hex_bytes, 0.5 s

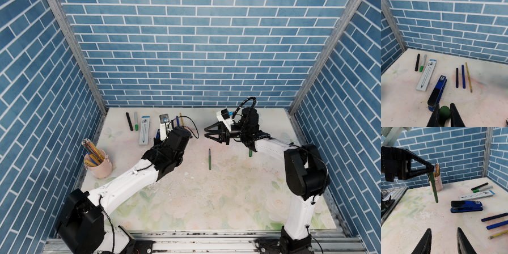R 84 675 532, -99 10 2, 4 13 99, 29. L -94 635 499, -25 37 90, 96 0 27, 12. Camera 888, 1 77 64, 100 -1 0

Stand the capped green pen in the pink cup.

6038B158C3FA560BC0AC388D2F1834B9276564BFFF
